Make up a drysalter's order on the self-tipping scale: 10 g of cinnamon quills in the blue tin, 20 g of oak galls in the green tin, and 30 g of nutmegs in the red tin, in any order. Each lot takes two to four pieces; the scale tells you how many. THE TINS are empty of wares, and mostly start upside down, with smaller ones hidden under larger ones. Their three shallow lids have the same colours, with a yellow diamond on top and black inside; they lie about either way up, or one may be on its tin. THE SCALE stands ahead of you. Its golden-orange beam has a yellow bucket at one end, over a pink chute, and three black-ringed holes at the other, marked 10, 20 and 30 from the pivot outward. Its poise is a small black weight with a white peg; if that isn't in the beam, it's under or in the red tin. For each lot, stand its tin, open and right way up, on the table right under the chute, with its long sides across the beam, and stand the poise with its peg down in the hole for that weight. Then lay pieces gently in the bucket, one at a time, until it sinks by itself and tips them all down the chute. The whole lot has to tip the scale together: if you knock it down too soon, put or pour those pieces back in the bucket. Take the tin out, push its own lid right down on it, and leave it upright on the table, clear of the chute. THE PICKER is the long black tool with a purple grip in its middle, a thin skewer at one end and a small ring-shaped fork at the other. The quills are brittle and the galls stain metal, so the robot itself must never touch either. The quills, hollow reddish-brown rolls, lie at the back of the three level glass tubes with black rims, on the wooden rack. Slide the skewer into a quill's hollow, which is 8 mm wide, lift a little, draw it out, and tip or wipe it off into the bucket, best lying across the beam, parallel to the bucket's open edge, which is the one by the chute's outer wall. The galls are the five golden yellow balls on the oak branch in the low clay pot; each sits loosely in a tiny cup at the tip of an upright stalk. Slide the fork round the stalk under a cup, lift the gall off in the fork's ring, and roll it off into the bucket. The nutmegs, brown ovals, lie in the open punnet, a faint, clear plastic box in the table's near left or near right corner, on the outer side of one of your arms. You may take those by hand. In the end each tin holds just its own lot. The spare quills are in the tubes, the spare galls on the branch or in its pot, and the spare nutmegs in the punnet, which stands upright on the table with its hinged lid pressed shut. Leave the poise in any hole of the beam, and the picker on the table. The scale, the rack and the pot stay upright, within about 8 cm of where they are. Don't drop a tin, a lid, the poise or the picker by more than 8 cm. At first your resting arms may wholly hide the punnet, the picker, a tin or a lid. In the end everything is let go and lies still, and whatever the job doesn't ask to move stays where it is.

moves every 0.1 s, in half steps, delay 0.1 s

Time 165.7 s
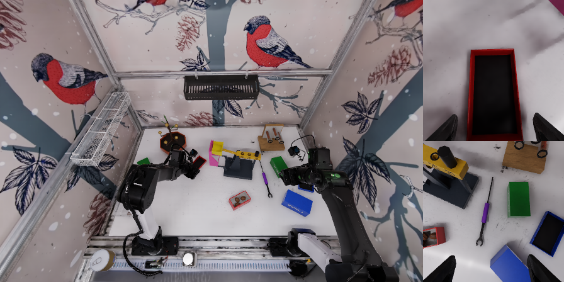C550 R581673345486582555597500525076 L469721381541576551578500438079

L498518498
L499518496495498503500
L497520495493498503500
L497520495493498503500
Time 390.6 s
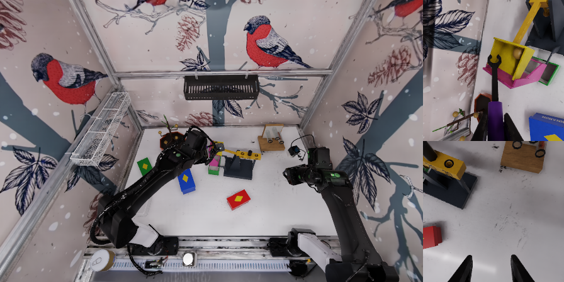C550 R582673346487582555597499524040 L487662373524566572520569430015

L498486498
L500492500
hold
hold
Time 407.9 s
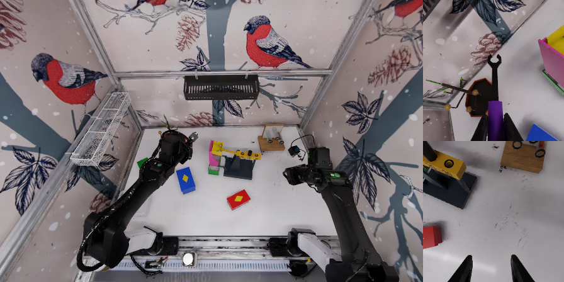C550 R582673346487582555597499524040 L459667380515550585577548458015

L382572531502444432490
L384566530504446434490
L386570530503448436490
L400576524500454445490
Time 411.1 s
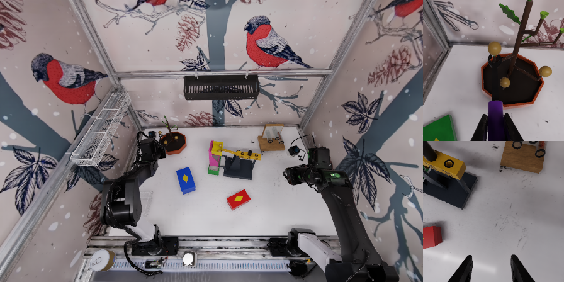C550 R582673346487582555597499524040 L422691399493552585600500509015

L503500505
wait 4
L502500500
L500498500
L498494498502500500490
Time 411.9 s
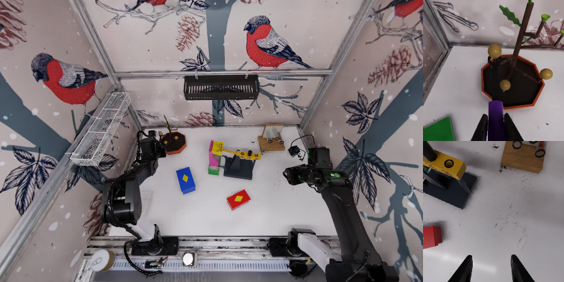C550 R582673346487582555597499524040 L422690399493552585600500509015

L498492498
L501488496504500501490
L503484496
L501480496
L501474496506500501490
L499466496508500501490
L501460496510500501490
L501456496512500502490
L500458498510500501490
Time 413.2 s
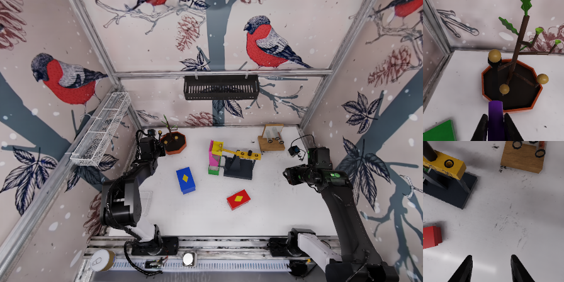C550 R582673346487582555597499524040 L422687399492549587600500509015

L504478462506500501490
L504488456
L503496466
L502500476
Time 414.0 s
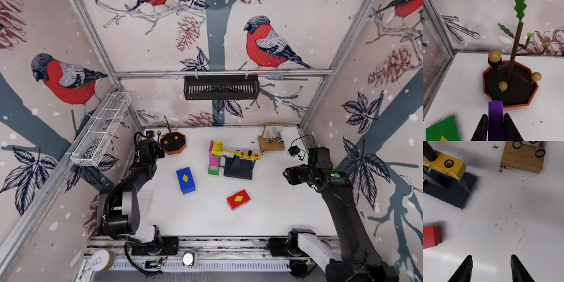C550 R582673346487582555597499524040 L422684395492547588600500509015

L500498488
L501496494
hold
hold
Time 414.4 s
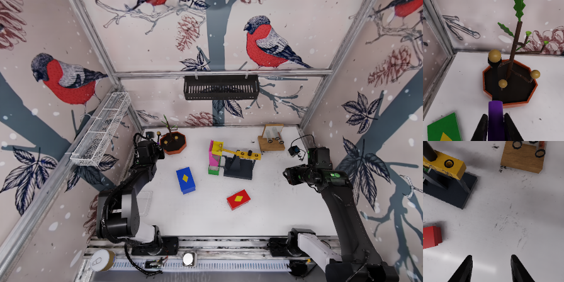C550 R582673346487582555597499524040 L422683393492546588600500509015

L500504498
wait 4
L503504496498502502490
L507510495493502503490
L523510483487508506490
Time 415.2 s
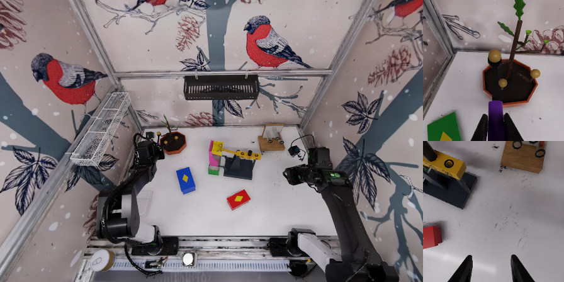C550 R582673346487582555597499524040 L422684393492547588600500509015

L541508472482514510490
L575492458477524517490
L596480449476532525490
L615468448476538529490
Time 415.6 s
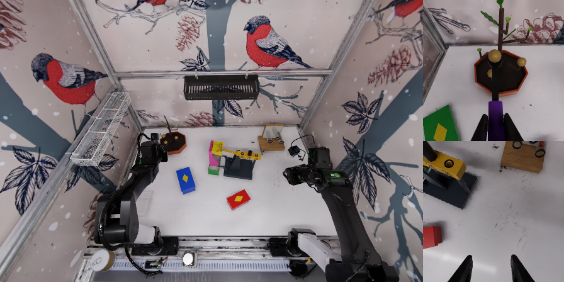C550 R582673346487582555597499524040 L433684387500554584600505497015

L616456450479540531490
L616448456483540532490
L614448456483538534490
L613444460487538534490
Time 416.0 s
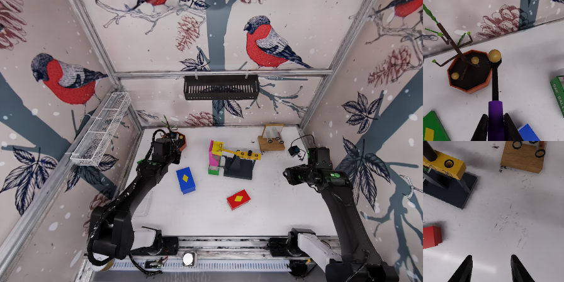C550 R582673346487582555597499524040 L455674380513560579594517472015

L613440460489538533490
L608448465493536531490
L608462469493534531490
L590488477494528529490
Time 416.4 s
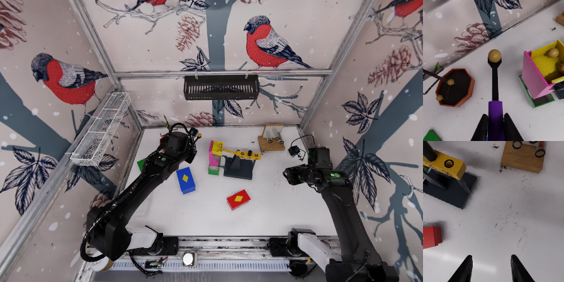C550 R582673346487582555597499524040 L476662374524562575583527451015

L575504485494524525490
L543520494495514519490
L524526503494506515490
L511522508496502512490
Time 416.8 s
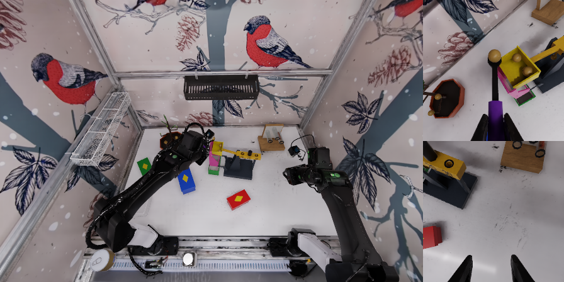C550 R582673346487582555597499524040 L486663371526566571574533442015

L507516509497500508490
L505508509
L505504509
L505504509
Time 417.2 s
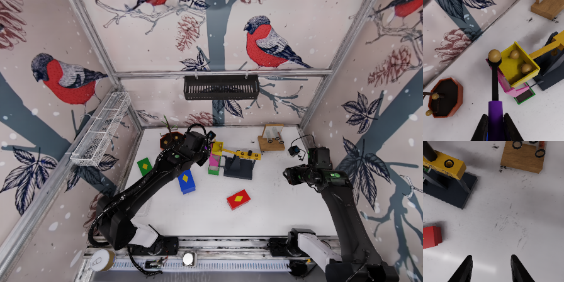C550 R582673346487582555597499524040 L486664372526567570574533441015

L505504509
L505504509
L503502507
L501498504
L502496502
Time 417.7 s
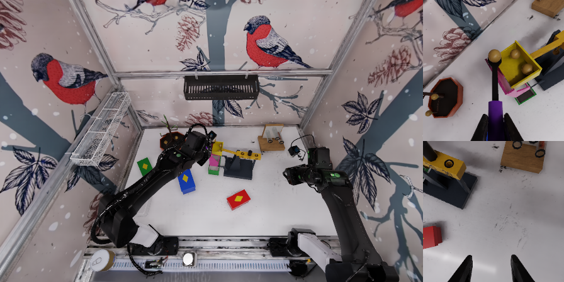C550 R582673346487582555597499524040 L487665373524568569573534441015

L500498500
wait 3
L500502500
L500504500
L500510500499502504490
L500516502499502508490
L500518502502512516490
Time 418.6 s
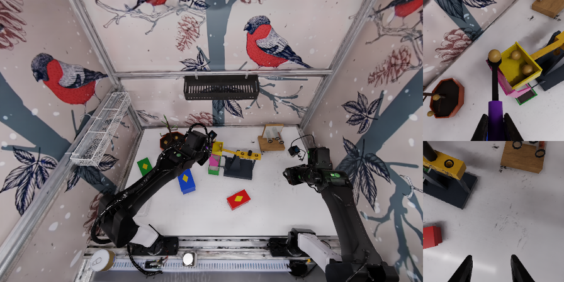C550 R582673346487582555597499524040 L487665373524568570573535441015

L500518500504520525490
L498512500507530533490
L498510500511536538490
L498510498512538542490
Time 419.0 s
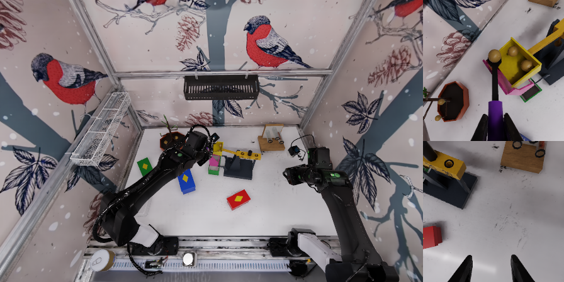C550 R582673346487582555597499524040 L487666373523568569560546435015

L498508498512540542490
L498508498512540542490
L498508498510538542490
L500508498511536538490
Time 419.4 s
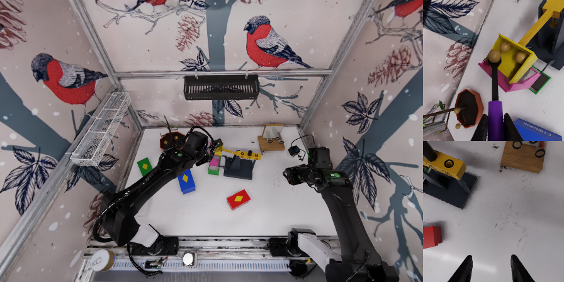C550 R582673346487582555597499524040 L487666373523569569536560429015

L500508498509532534490
L500506498505522521490
L500506498502512512490
L500506498501506506490
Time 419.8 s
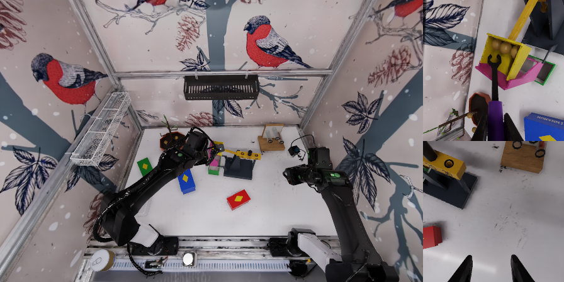C550 R582673346487582555597499524040 L487666373522569569519566428015

L500506498
L500506498
L500506498
L500498498500500498490
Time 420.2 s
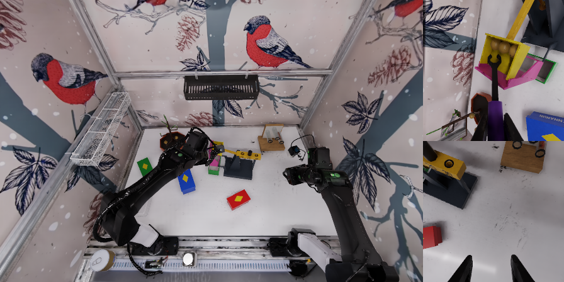C550 R582673346487582555597499524040 L487666373522569569517567428015

L498490498503500496490
L499474496505500495490
L499462496507500491490
L497454495509500491490
L497448495512500490490
L497452495510500489490
L498458498509500491490
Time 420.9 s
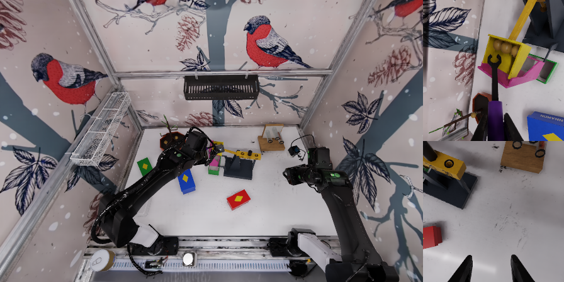C550 R582673346487582555597499524040 L486664373523567570518568429015

L500466498507500493490
L500468500507500493490
L500468500507500493490
L500468500507500493490
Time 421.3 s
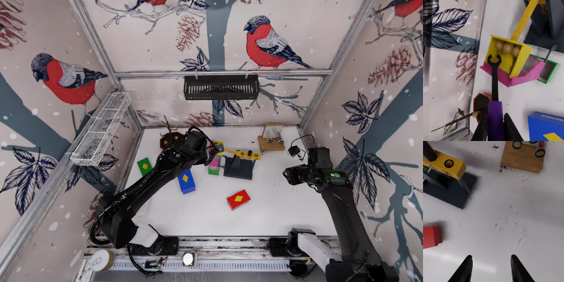C550 R582673346487582555597499524040 L486663373523567571519568429015

L500470500505500493490
L500478500505500495490
L500492500
hold
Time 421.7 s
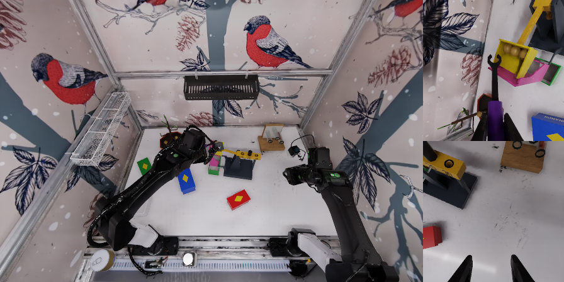C550 R582673346487582555597499524040 L486659372525564573520570432015

L500506500
L500506500
L500506500
L500506500
L500508500
L500508500
L500508500
L500508500
L500508500
L500508500
L500508500
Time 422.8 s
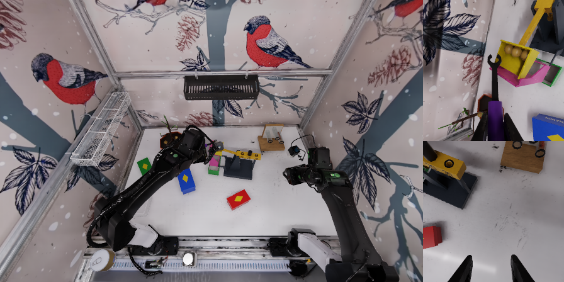C550 R582673346487582555597499524040 L486659373525563573521570432015

L500506500
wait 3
L499498504501498496490
L499494508501496492490
L492482513505490479490
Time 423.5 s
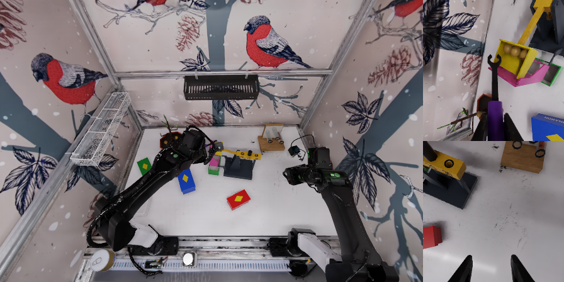C550 R582673346487582555597499524040 L486659373525563573522570432015

L486472516509484467490
L462474525511472449490
L443470528516464434490
L424498533513454425490
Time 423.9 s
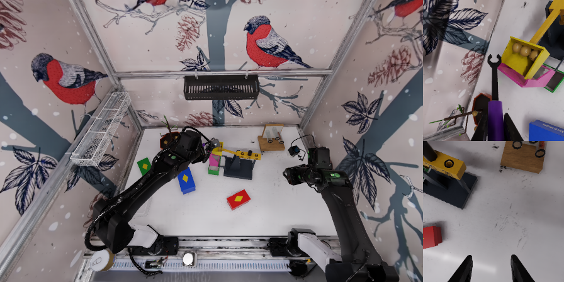C550 R582673346487582555597499524040 L481661376526557578542566437015

L418526538510450421490
L415556540503450422490
L413570540501450421490
L411568540503450424490
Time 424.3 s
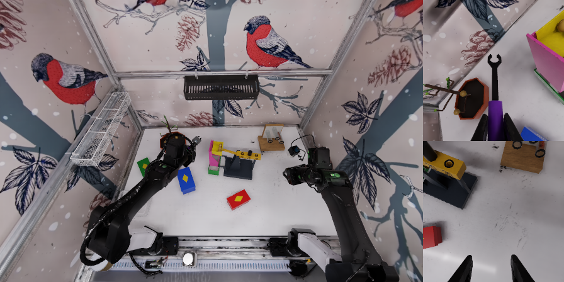C550 R582673346487582555597499524040 L464675380519552583577544455015

L413566540505450424490
L420566539506454432490
L424566533505458440490
L437556529503466454490
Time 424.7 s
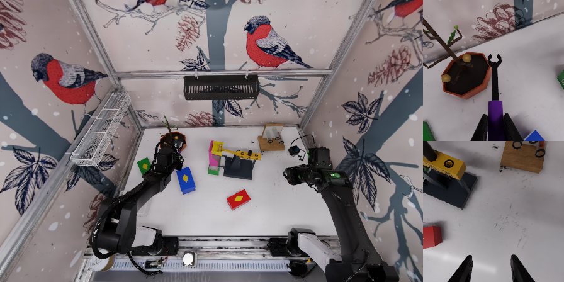C550 R582673346487582555597499524040 L448692383510552585597515479015

L448548527501472464490
L469532534501484478490
L482524538500492488490
L495508536501498494490
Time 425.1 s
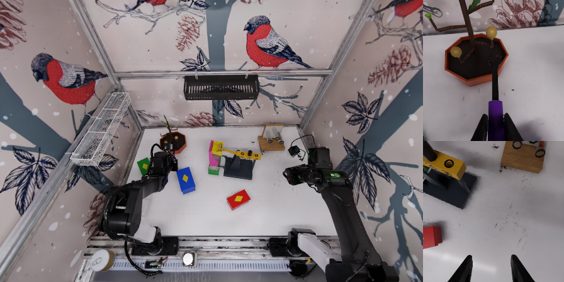C550 R582673346487582555597499524040 L440702386506554584600501492015

L500490538
L501476533508502499490
L500478524508502499490
L500482516
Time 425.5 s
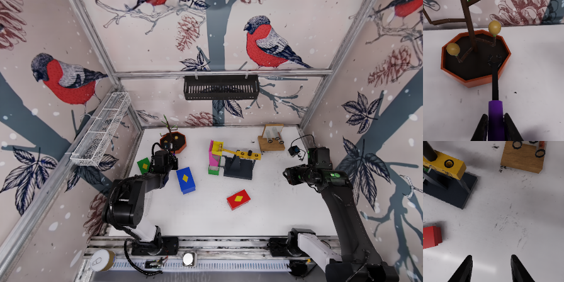C550 R582673346487582555597499524040 L440703389506554584600500493015

L500486514
L500486514
L500486514
L500488512
L501490508
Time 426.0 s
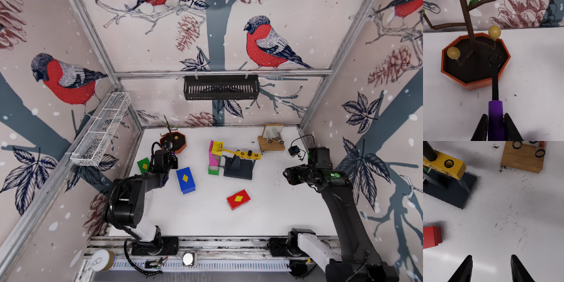C550 R582673346487582555597499524040 L440702390507553585600500492015

L499496504
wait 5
L502500502
L503500505
L504500511
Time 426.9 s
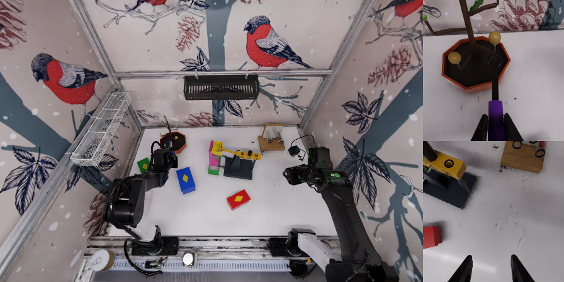C550 R582673346487582555597499524040 L440701391507552585600500492015

L506500515
L505500519
L503502519
L503504519
